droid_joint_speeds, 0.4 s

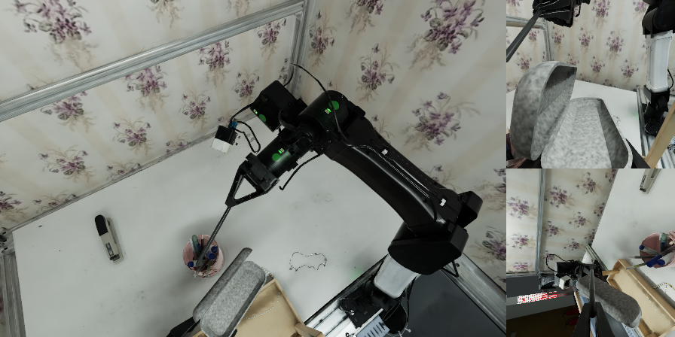R joints 17 107 120 -82 -63 9, 319 -61 354, -7 90 -42, 31 -38 -87, 6. L joints -32 43 11 33 40 -3, 170 69 223, 31 -95 1, -95 -31 4, 65. Camera 151 1 757, 44 -28 -86, -54 -84 0

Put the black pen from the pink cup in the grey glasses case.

[-0.08, -0.45, -0.59, 0.14, -0.32, 0.61, 1.00, 0.00, 0.00, 0.00, 0.00, 0.00, 0.00, 0.74]
